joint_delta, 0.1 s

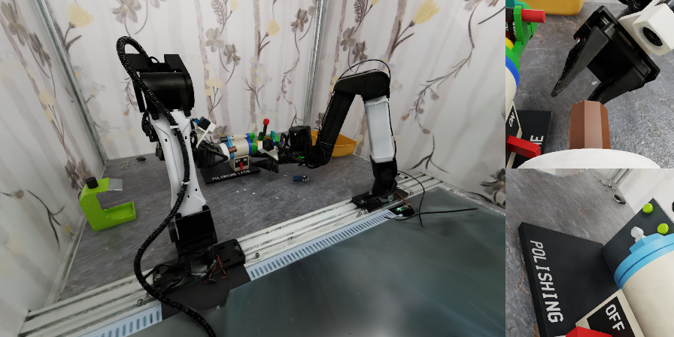R joints 43 110 30 69 -12 -41, 299 29 87, 55 81 -20, 72 -34 61, 33. L joints 3 103 61 -57 76 98, 286 157 138, -2 -97 -26, -100 1 5, 63. Camera -328 326 430, 80 -37 -48, -42 -91 0

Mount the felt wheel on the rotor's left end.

R500500500500500500501 L524513476673506563460
